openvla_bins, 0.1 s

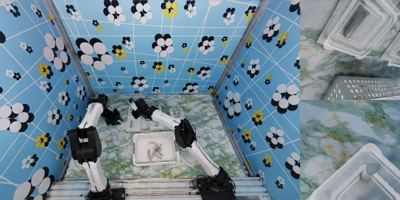R -128 91 989, -55 6 84, 68 -54 49, 11. L -199 147 848, 49 50 71, 70 -71 1, 27. Camera 878, 1 -66 -75

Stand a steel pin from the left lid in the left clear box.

128 129 130 128 128 128 0 128 128 128 128 128 128 71
